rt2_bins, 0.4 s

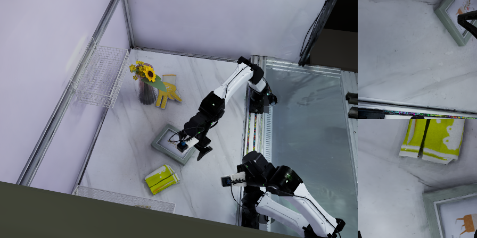R 290 136 128, 26 36 -90, 82 -57 0, 93. L 98 247 190, 49 -29 -83, 28 -84 46, 0. Camera 232 718 1264, 10 -54 -84, -98 -18 0

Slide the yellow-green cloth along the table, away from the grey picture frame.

0 128 128 126 128 128 128 0 128 128 128 128 128 128 255
